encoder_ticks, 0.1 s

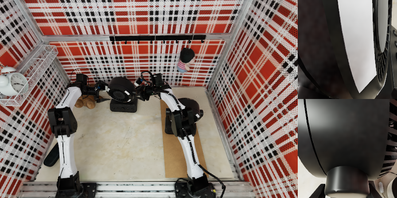R joints 19 143 130 -31 -52 -36, 538 10 166, 18 88 -44, 98 -21 -3, 50. L joints 4 140 128 -49 57 91, 567 210 153, 33 -81 -49, -88 -6 -48, 94. Camera -109 -80 902, 63 1 -77, 0 -100 -1
2259,3672,3522,1696,1458,1642,50,2099,3646,3501,1493,2695,3079,94

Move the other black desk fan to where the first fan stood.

2258,3667,3518,1699,1454,1643,46,2099,3646,3501,1493,2695,3079,94
